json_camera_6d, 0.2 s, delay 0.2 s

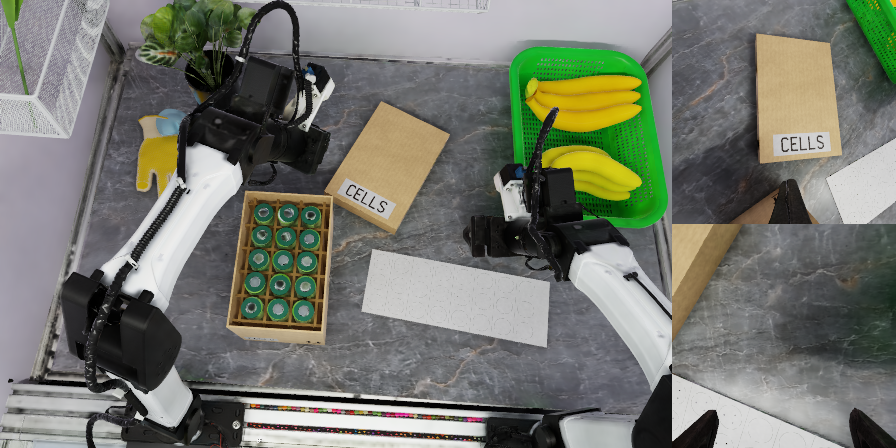R 274 16 870, -22 -3 98, 98 -4 21, 88. L -24 -125 791, 50 -7 87, 80 42 -43, 0. Camera 901, 0 -34 -94
{"right": {"position": [0.274, 0.016, 0.870], "rotation": [-0.037, -0.998, -0.043, 0.976, -0.045, 0.215], "gripper": 0.088}, "left": {"position": [-0.024, -0.125, 0.791], "rotation": [0.331, -0.907, -0.259, 0.803, 0.416, -0.427], "gripper": 0.000}}

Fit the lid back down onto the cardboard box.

{"right": {"position": [0.221, -0.044, 0.877], "rotation": [-0.477, -0.798, -0.368, 0.735, -0.592, 0.332], "gripper": 0.088}, "left": {"position": [0.012, -0.202, 0.873], "rotation": [0.234, -0.939, -0.253, 0.800, 0.333, -0.499], "gripper": 0.000}}
